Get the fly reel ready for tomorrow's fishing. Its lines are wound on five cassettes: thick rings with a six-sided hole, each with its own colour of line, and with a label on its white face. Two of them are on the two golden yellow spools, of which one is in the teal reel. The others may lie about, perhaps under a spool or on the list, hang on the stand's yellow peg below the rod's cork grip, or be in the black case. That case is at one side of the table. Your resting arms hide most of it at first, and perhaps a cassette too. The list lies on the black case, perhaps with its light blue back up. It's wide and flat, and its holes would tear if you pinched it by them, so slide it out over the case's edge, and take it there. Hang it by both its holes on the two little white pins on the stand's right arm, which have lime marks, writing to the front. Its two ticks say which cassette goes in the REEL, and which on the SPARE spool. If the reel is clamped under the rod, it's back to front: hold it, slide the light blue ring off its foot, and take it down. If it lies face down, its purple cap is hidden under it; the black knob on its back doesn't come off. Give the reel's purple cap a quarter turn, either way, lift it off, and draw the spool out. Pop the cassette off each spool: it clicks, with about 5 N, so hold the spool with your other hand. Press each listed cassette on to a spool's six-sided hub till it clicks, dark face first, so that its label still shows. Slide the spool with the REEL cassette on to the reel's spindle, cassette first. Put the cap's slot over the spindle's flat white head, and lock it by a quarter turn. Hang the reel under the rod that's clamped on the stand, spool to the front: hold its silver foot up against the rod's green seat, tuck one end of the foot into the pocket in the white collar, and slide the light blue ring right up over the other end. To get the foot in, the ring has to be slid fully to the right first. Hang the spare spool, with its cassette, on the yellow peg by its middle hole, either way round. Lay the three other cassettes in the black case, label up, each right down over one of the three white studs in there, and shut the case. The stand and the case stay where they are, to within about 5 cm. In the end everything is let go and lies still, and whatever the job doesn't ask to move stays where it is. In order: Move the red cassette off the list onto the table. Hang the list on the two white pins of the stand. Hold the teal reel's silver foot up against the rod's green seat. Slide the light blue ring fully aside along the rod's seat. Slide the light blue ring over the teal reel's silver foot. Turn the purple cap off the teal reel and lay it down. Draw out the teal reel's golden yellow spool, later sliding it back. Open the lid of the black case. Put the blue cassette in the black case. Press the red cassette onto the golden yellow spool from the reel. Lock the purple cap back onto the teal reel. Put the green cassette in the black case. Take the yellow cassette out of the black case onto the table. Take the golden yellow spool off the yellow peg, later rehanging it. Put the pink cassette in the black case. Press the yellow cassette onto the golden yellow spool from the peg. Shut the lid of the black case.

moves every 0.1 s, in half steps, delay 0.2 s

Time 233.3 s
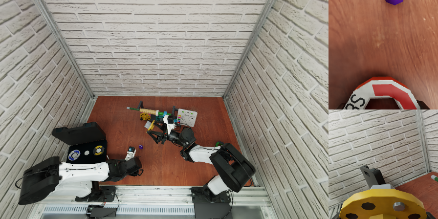C550 R483652351408481534528529592076 L454717322510587548598499482066

L502498501500500500504
hold
hold
hold
hold
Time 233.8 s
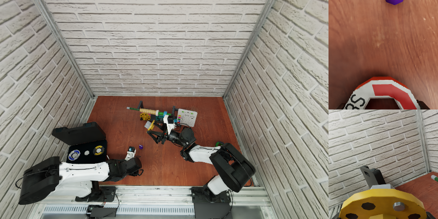C550 R483652351408481534528529592076 L454717322510587548598499482066

R500502496511498497500 L498492499
R499502490522494494500 L495486497499500502500
R501506494528494491500 L493466496
R506512501532494488500 L493448496499500502500
R506508501524496490500 L498426499496500495500
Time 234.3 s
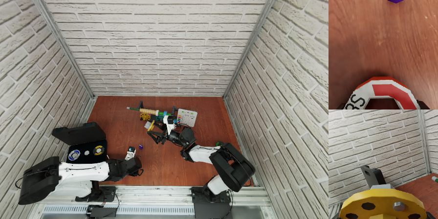C550 R483652350407481531527523594076 L453716322508588547598500482066

R503504499517496494500 L497416496492500493500
R498496495513496498500 L492440493491500495500
R497496496507498499500 L491444495486500488500
R498496499507500499500 L489442499480498479500
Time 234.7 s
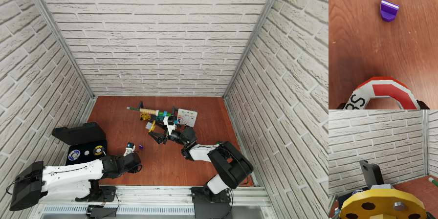C550 R484654351406482529526515595076 L455702323514588546598494482066

L495446502482498479500
L507430504481498469500
L511430501478498465500
L508420509475496458500
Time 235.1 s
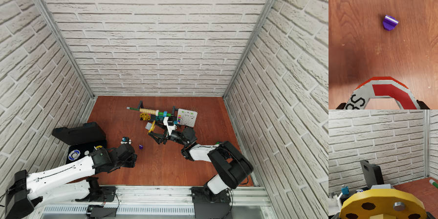C550 R484654351406482528526512596076 L454694325521589540598483487066

L515412511475496454500
L521412512475498451500
L527414513475500451500
L536420518473500450500
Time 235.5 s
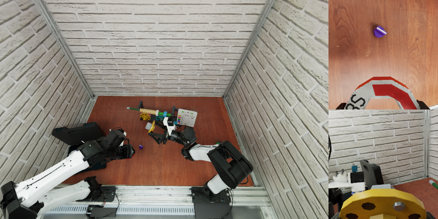C550 R484654351406482528526512596076 L453681330536587533593462500066

L542424524473500450500
L548426529473498450500
L549424535476496450500
L543442522483498461500
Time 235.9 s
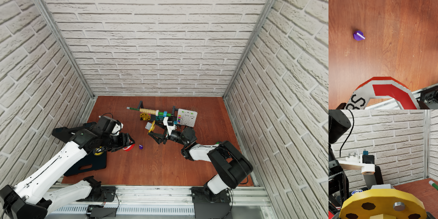C550 R484653351406481528526512596076 L456669337552582525583444510066

L544442525483496461500
L548440534481494460500
L540446534486494464500
L542446540486494464500
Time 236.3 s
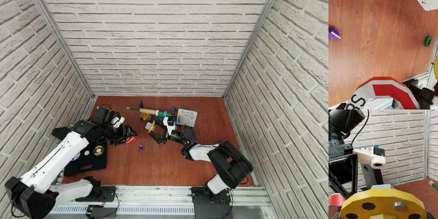C550 R484653351406481528526512596076 L461662342564574519572433519066

L540446534488496464500
L542442540488494464500
L533452530493496471500
L530456524494498474500
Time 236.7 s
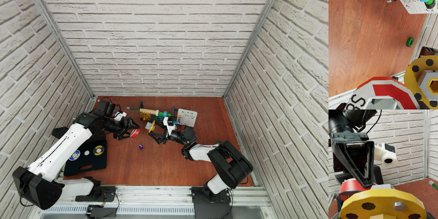C550 R484653351406481528526511596076 L465657348572567517562427528066

L528458523496498475500
L526460524495498476500
L524464523497498477500
L523466520498498478500
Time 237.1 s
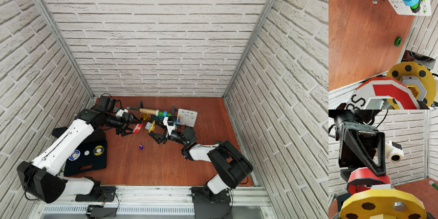C550 R484653351406481528526511596076 L468654351577562515555424533066

L521466519499500481500
L521466519499500481500
L521466519501500482500
L517470514500500484500
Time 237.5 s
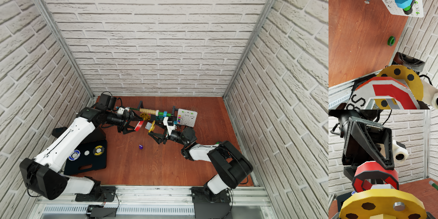C550 R484653351406481528526511596076 L470652354579559515551422536066

L513474510502500485500
L512476507502502488500
L510478506504502489500
L511480504503502490500
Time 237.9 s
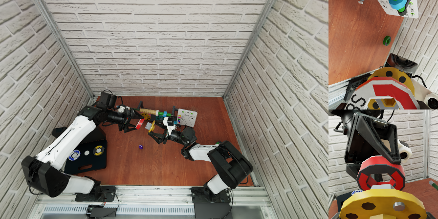C550 R484653351406481528526511596076 L470650355581557515548421538066

L511480504503502490500
L509482505505502491500
L507486504504502493500
L503492502
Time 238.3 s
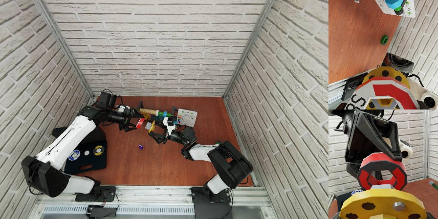C550 R484653351406481528526511596076 L471649355582554515546420538066

L502496501
hold
hold
hold
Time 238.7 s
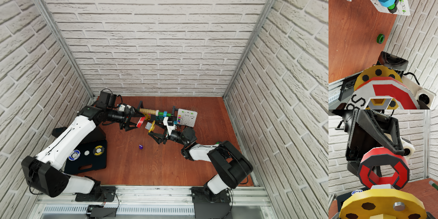C550 R484653351406481528526511596076 L472648356584552515545418536066

L503502504502496501500
L504502509504490500500
L508508507504488500500
L509516500503488499500
L508518493502490501500
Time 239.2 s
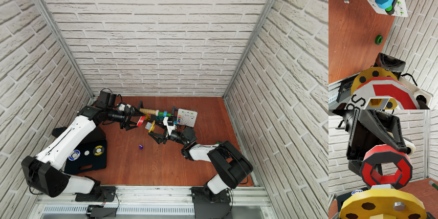C550 R484653351406481528526511596076 L472647358584551518542417537066

L510514487
L511512485503498504500
L507512483
L503512486
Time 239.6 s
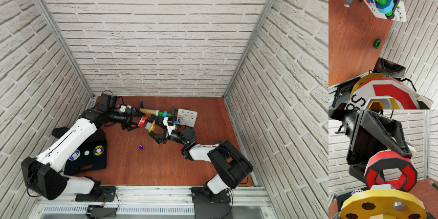C550 R484653351406481528526511596076 L474649357584551521541417538066

L500512488
L499512490
L500510488
L500508491
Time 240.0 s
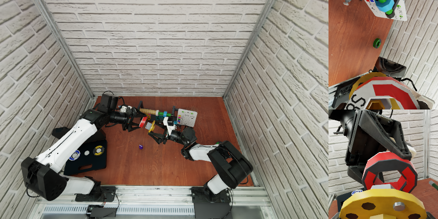C550 R484653351406481528526511596076 L474649357584551520541417538066

L500504496
hold
hold
hold
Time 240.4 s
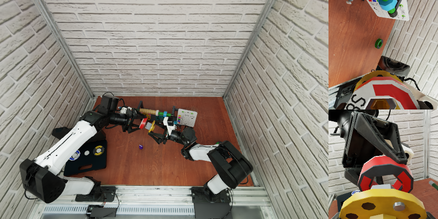C550 R484653351406481528526511596076 L474650355583552521542417538066

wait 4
L503500499
L504500500
L507502499
L509504500
L512506500
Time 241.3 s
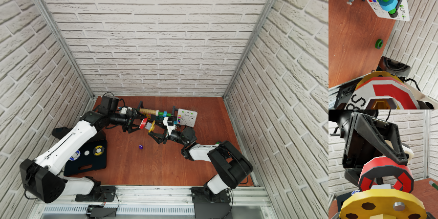C550 R484653351406481528526511596076 L475650355583552521542417538066

L513506501
R498498499 L517508498498500499500
R498496499 L518508496
R497494496502498501500 L524508490497504496500
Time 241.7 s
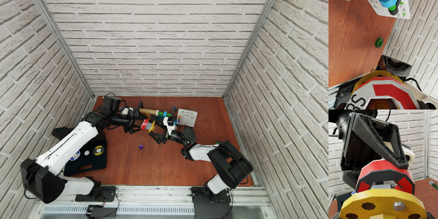C550 R484653351406481528527512596076 L477651354583552520542418538066

R495488493 L527508485496506495500
R492482489505494503500 L534510473493512496500
R489476487507494504500 L538512466491516495500
R491474488508494507500 L533512466490516494500
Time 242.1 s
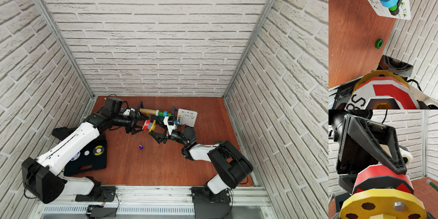C550 R484654351406482529527512596076 L480653353583552520542418538066

R491474488508496507500 L530516464487516495500
R491474488508496507500 L527516465486516497500
R491472488508496507500 L528516463486518497500
R491472488508496507500 L527514465486518497500
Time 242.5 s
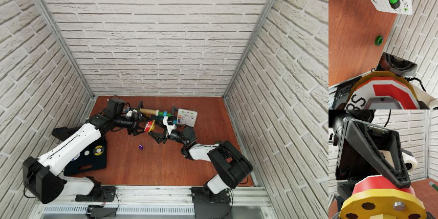C550 R484653351406482528526512596076 L481653353584551519542417537066

R491472488508496507500 L527514465488516498500
R494478490506496506500 L522512473490512497500
R495482493504498505500 L518510480492510498500
R497484494504498505500 L513508485494508499500
R498488495 L511506488494506499500
R500492496503500504500 L508504493496504500500
R502494497 L504502497498502499500
R504498497502500501500 L502500501498500499500
R504500497 L500500504500498500500
L500500504
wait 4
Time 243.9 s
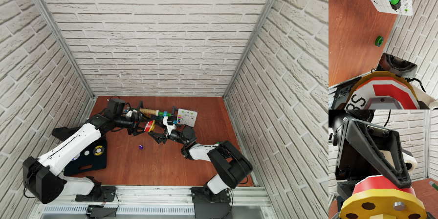C550 R484653351406482528526511596076 L481653353583552520542418538066

hold
hold
hold
hold
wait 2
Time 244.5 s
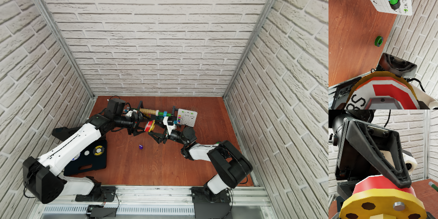C550 R484653351406481528526511596076 L481653353584551520542417538066

hold
L499500502500500500525
L499500502500500500525
L500502500499500502516
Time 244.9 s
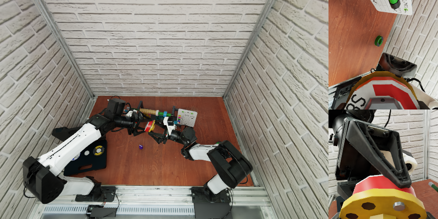C550 R484653351406481528526511596076 L481653353584551520542417537073

hold
hold
hold
hold
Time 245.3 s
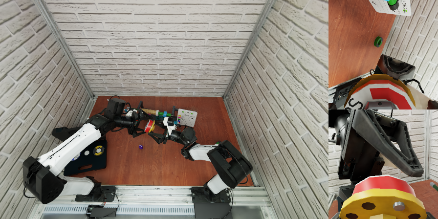C550 R484653350406481527525511596076 L481653353584551520542417537090

L499502497
L487498499
L476494502497502501500
R500502504497502498500 L454488508498502503500
R501502507 L436482512500500504500
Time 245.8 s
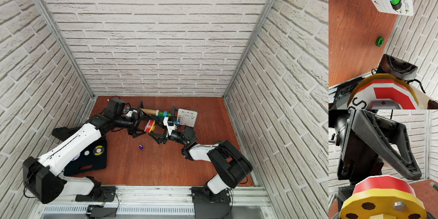C550 R484653350406481527525511596076 L480654353583553519543418539090

R507504508495514497500 L431508505493496517500
R512502507495524497500 L434538490484490528500
R523500504494540494500 L443562479477488537500
R530496496495548493500 L445574480474482543500
